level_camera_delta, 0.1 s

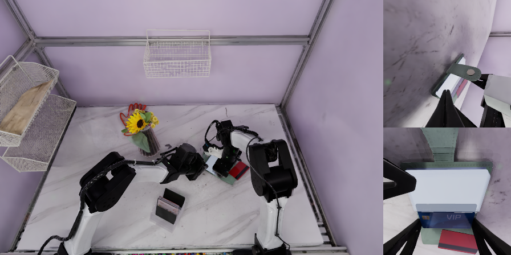R 142 863 474, -6 100 1, 56 2 83, 85. L 57 857 478, 65 65 40, 52 -76 39, 0. Camera 882, 0 78 63, 100 0 0

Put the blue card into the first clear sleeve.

R493499505502501502496 L496507497497500503501
